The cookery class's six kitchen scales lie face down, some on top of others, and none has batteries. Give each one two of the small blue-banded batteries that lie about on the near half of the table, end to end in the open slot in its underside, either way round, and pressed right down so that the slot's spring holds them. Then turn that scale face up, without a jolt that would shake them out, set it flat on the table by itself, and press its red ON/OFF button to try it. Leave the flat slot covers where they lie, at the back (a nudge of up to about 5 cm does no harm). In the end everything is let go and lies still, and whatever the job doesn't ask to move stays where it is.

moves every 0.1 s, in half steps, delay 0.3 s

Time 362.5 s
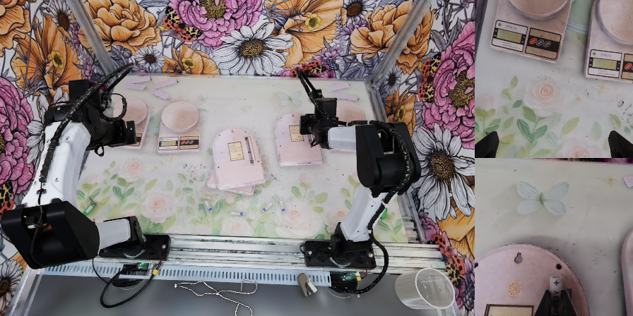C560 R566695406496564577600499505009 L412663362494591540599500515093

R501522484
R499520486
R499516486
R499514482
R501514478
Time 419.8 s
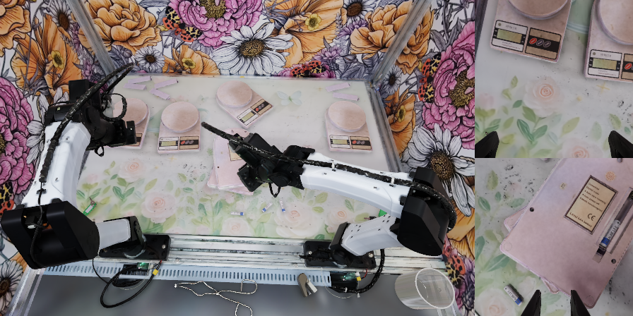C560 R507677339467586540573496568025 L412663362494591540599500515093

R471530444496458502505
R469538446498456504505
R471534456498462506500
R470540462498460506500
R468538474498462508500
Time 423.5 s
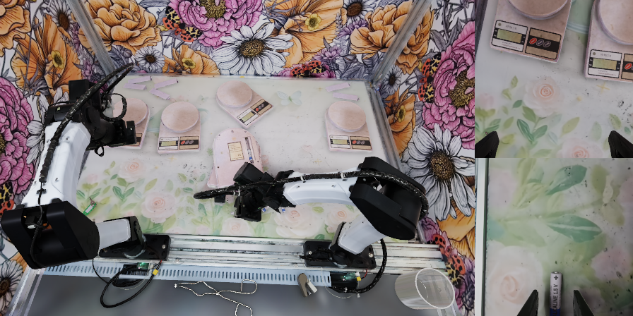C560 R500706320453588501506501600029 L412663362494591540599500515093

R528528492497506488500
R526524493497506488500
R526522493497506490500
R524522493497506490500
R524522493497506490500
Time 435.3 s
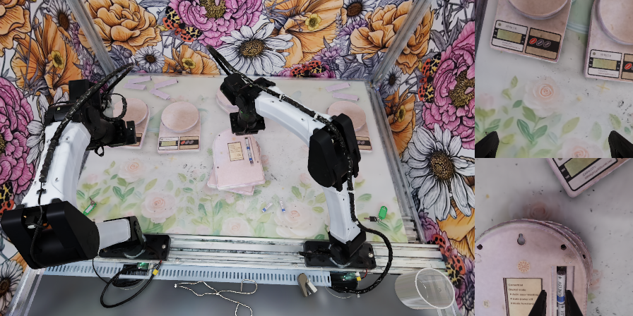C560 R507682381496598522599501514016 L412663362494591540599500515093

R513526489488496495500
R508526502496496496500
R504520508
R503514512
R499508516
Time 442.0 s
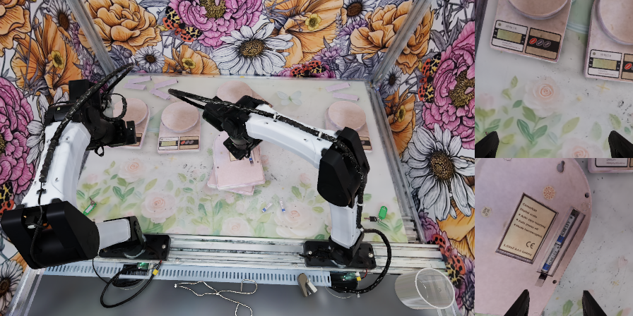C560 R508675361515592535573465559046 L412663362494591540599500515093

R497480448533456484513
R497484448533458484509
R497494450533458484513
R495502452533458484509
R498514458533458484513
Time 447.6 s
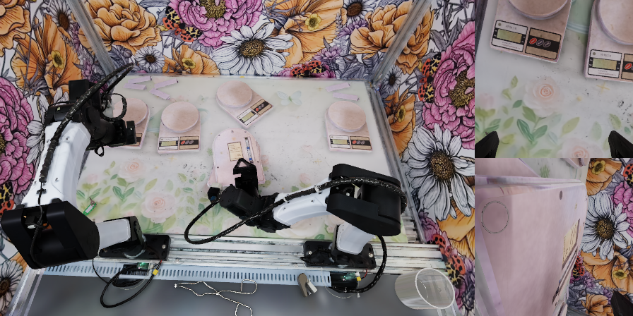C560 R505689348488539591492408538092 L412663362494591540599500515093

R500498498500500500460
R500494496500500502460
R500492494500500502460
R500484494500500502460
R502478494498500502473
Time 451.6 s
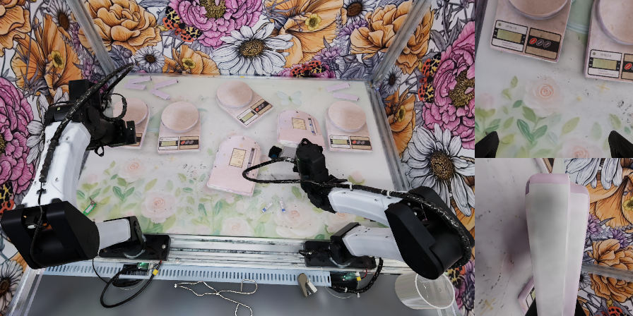C560 R555680370511536593520408534020 L412663362494591540599500515093

R483440515532548682490
R483442515532548684490
R483442515532548684490
R483442515533548686490
R483442515533548686490
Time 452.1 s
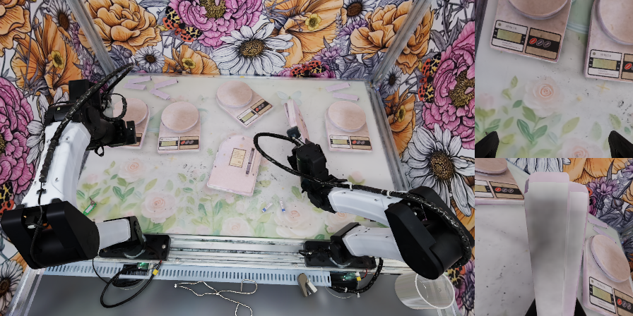C560 R555680370509536593591459507020 L412663362494591540599500515093

R483442515532546682490
R483442515532546676490
R483442515531542663490
R485442515531538651490
R485444515529530629490
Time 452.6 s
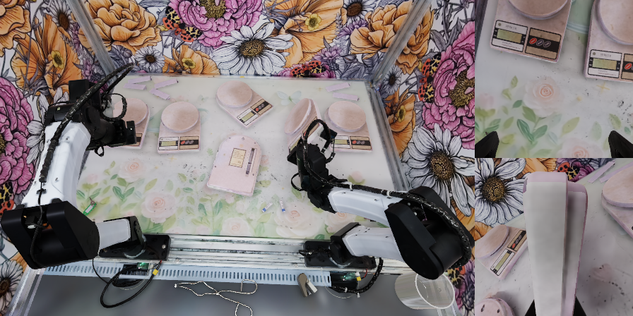C560 R554679370508536593581552473020 L412663362494591540599500515093

R485444515528526611490
R485460515526516579490
R485476513523508553490
R487496513522504533490
R487500513521500525490
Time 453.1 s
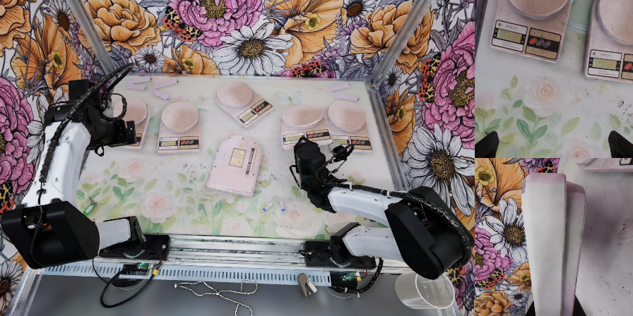C560 R554679370507535594518592465020 L412663362494591540599500515093

R485480515523500521490
R483466519527498521490
R483466519527498519490
R485474517525498517490
R485474515523498517490
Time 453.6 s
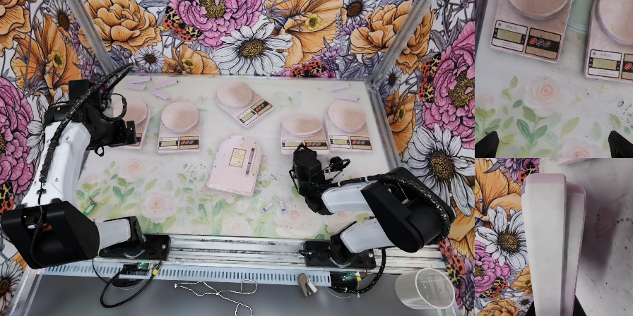C560 R554688370508537593507593463020 L412663362494591540599500515093

R487468513519498515490
R489472511517498513490
R488476509517498511490
R488480509517498511490
R490484509515498509490
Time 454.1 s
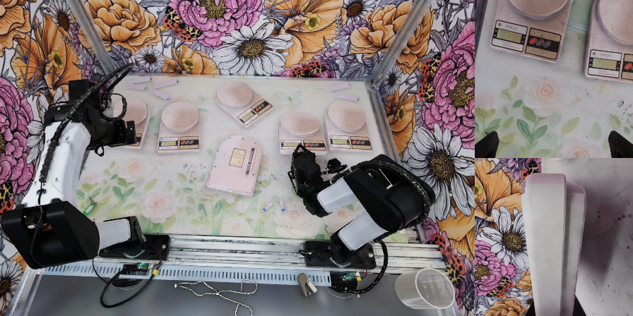C560 R554690371507533594504594467020 L412663362494591540599500515093

R490486507513498509490
R490482507510498507490
R492480504510496507490
R492480504508496508490
R490480505508496508490
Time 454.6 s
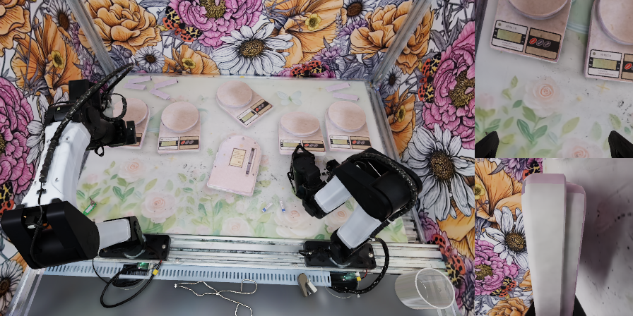C560 R553692371506530595502595470020 L412663362494591540599500515093

R488480505508496506490
R488480505508496506490
R490480505508496506490
R492480504508498506490
R492480506508498506490
R494482506508500506490
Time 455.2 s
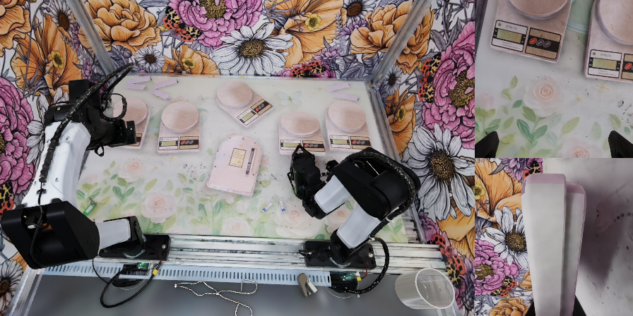C560 R553692371506530595502595470020 L412663362494591540599500515093

R496484504506500504490
R498488504
R498494502
R500494502
R500494502
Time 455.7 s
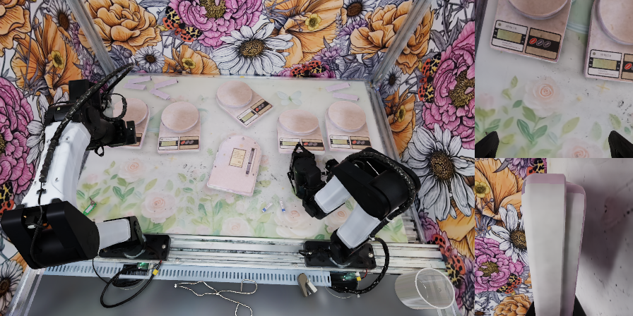C560 R552690372504527596500596473020 L412663362494591540599500515093

R498496502
R498494502
R500494502
R500496502
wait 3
R498502502504500502490
R498504504506500504490
R498514504504500504490
R500526500
R502528498
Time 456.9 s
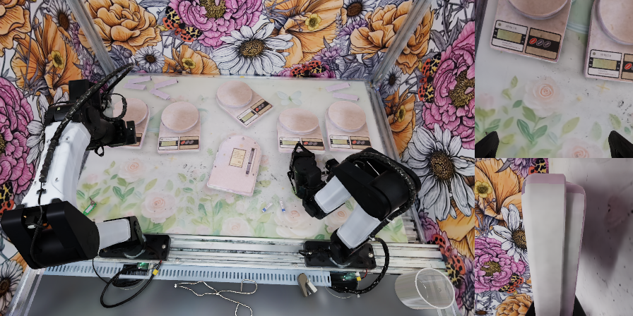C560 R552689372504526597499597474020 L412663362494591540599500515093

R502526498500500500490
R504520496
R504518496498500498490
R506518494
R506522494494502496490
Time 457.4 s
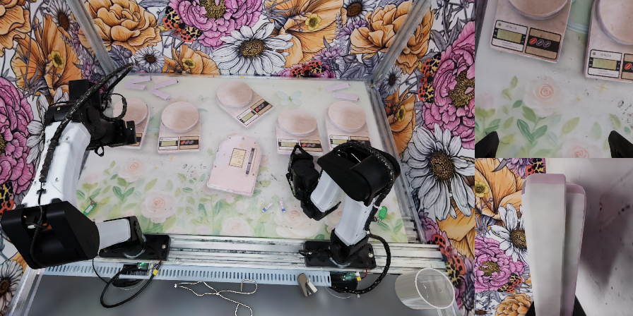C560 R552693373504525597499597475020 L412663362494591540599500515093

R508528494490502495490
R508532496486502495490
R508534498484500495514
R508536500482500493506
R510540499478500493517
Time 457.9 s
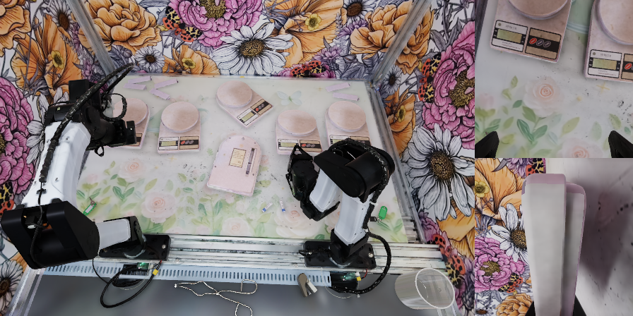C560 R552694373504525597499597475020 L412663362494591540599500515093

R512548499471500492509
R512552499469498492522
R510556497467498492516
R508554498470498494525
R508550500472498496517
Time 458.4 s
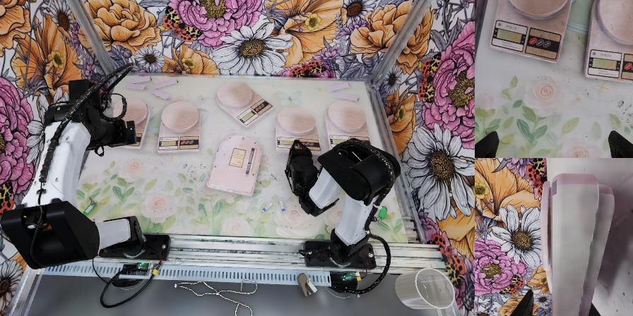C560 R551692376504525597497597475041 L412663362494591540599500515093

R508550494476498493522
R509552487478498493514
R509552483478496493516
R509554483478496493510
R509554481477496491505
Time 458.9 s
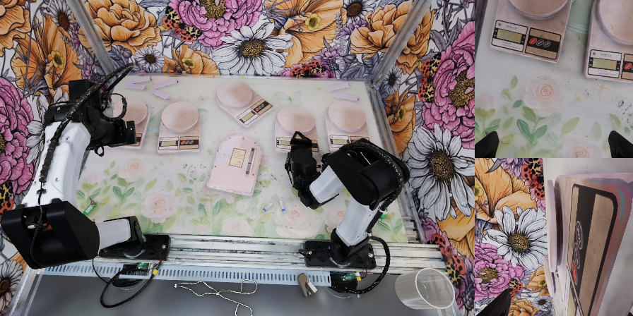C560 R551692379504529596496596471079 L412663362494591540599500515093

R507552482477498491500
R507550482480498493500
R507542484484498493500
R507532488488500495500
R505524490492500496500
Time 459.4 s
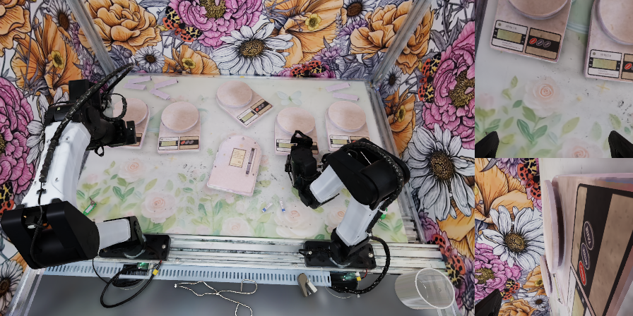C560 R551694379503532595497595468092 L412663362494591540599500515093

R504514494494500496500
R504506496
R502504498
R502504498
R502504498
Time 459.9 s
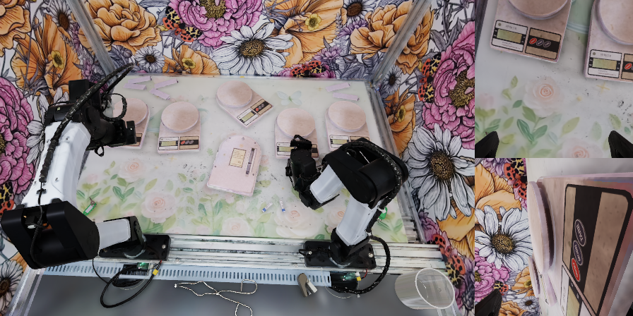C560 R552698377503537593499593463092 L412663362494591540599500515093

R502504498
R502504498
R502504498
R502504498
R502504498
R502502498
R502504498
hold
R502502498
R502502498
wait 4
R502502494
R499502488502500500500
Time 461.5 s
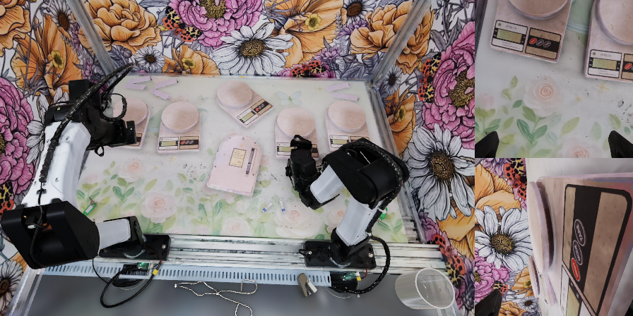C560 R552698377503538593499593462092 L412663362494591540599500515093

R501506478
R500508470500500500500
R500512466496502498500
R500516462492502496500
R504528456482502495500
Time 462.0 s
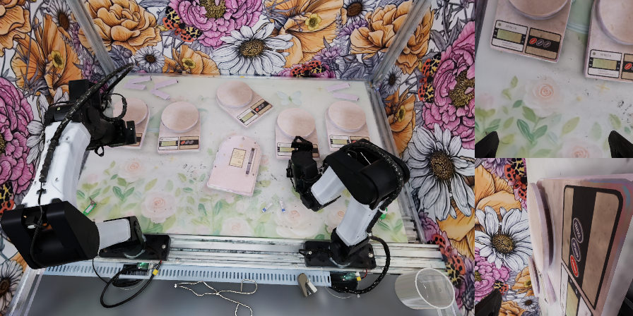C560 R553698376503537593499593463092 L412663362494591540599500515093

R507540452473502491500
R502516464474502497500
R497492476478502505500
R495490484476490497490
R488488497479478489490
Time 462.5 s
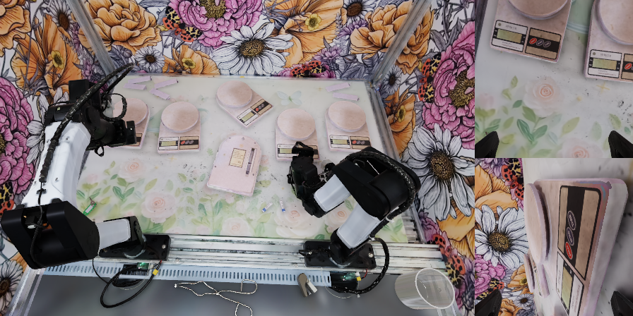C560 R553698369504541591501591459092 L412663362494591540599500515093

R484488505479468481485
R484486507481462477490
R481472513483456475484
R479464517485454475489
R479460521485452475484
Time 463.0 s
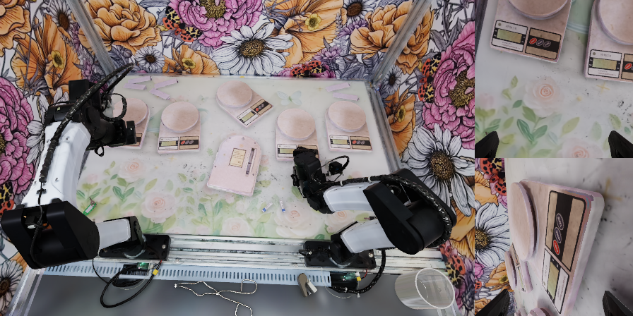C560 R554698365501555584511583445076 L412663362494591540599500515093

R481462521485452475489
R483466523485452475484
R485468523487452475489
R487470527487452475484
R490474529487452475489
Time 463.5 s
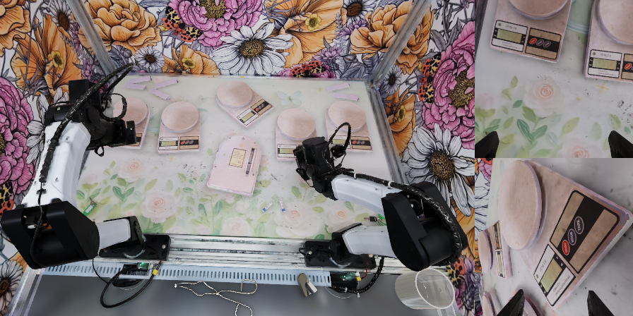C560 R555694368492569572541568439048 L412663362494591540599500515093

R492480533485452475484
R492482533487452475489
R494486534487452475484
R494488534487452475489
R496492534487452475489
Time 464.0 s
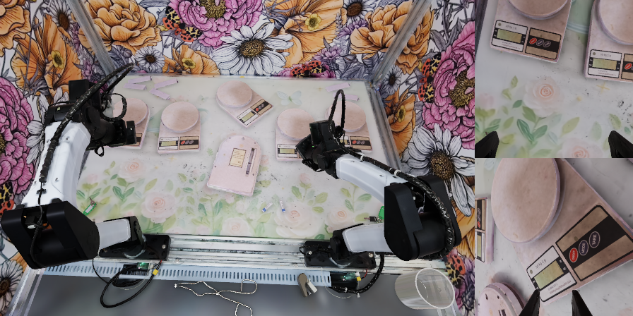C560 R556692371488579560564553444025 L412663362494591540599500515093

R496496534489452475494
R496502530489454475493
R495508526489454475500
R493510522489458477500
R493508520493462480500
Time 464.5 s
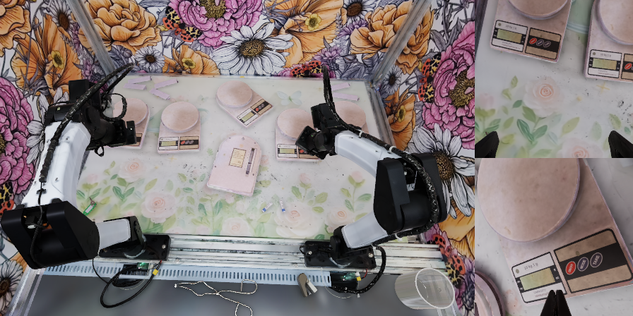C560 R558693375488589545585532459001 L412663362494591540599500515093

R493504520495468484500
R493504522495468480500
R493504524493466478500
R495500526497474482500
R493498522497470480500
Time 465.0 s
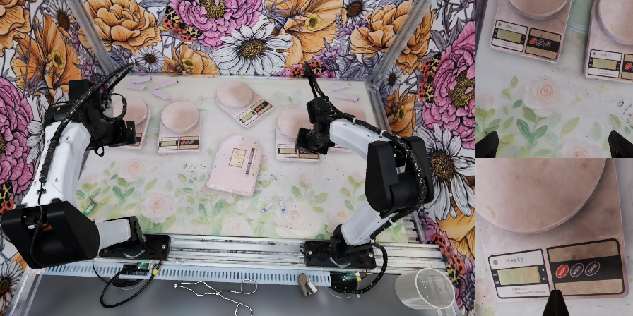C560 R559697374491595530597515480000 L412663362494591540599500515093

R493498520495468478500
R491494525497474482500
R491494523501484488500
R493494518504492494500
R491492523506496498500
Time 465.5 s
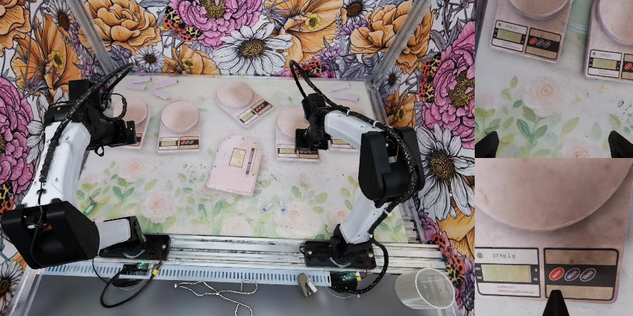C560 R559698375498598521600502497000 L412663362494591540599500515093

R489492525508498500500
R488492529510500499500
R489492527510500501500
R493496520508500502500
R497496514506502502500
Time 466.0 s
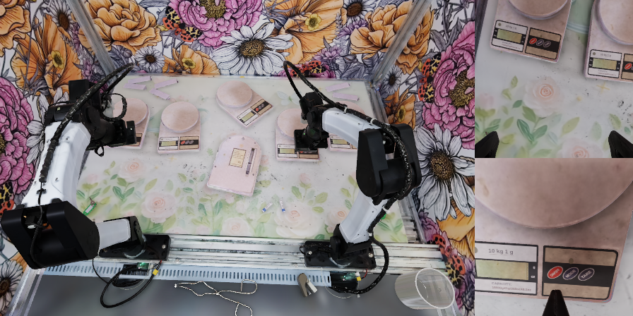C560 R559698374500598519600499501000 L412663362494591540599500515093

R498498508
R498498506
hold
hold
hold
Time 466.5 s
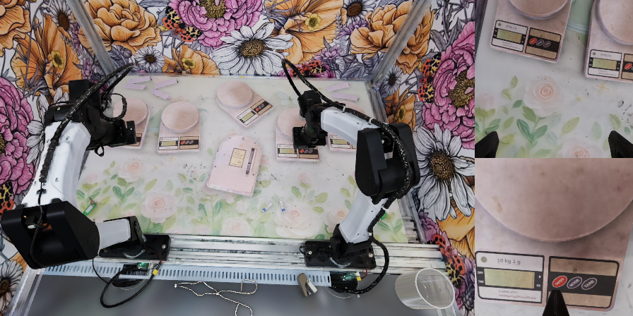C560 R558698377500597522600500502000 L412663362494591540599500515093

hold
R504508498
R506514498
R508518498
R510522495
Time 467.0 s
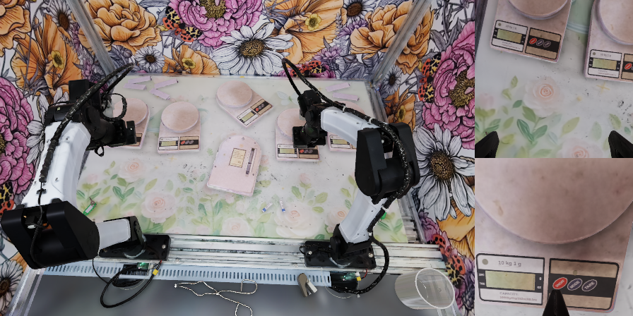C560 R558697377500597523600500501000 L412663362494591540599500515093

R510526491
R507530488
R507526488
R507522488
R507516490
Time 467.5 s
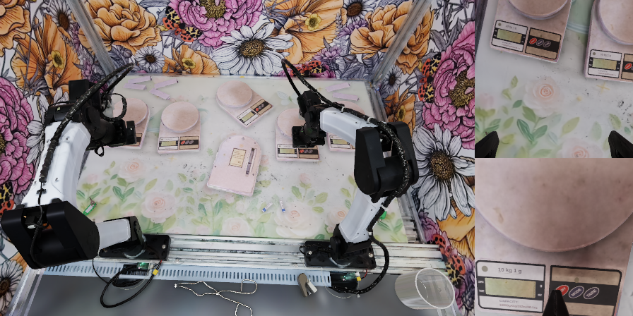C560 R558699379500597524600500501000 L412663362494591540599500515093

R507514488
R507514488
R507514486
R507510488
R506506494
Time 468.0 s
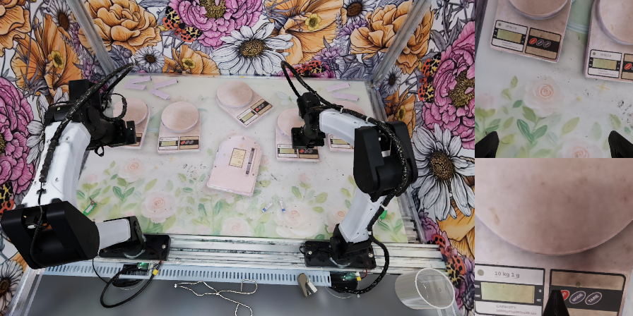C560 R558700379500597525600500501000 L412663362494591540599500515093

hold
hold
hold
hold
R498506498
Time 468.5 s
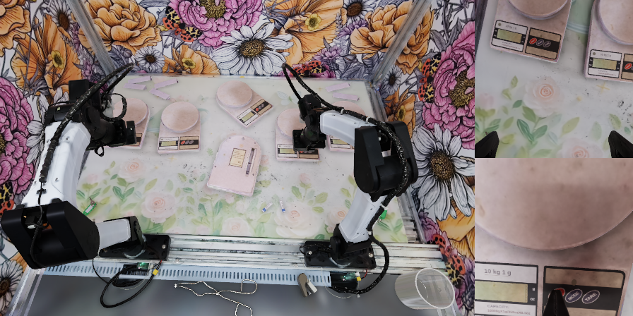C560 R559702377500597523600500501000 L412663362494591540599500515093

R498512498
R500514496
R498512498
R498508502
R498510500500500500500
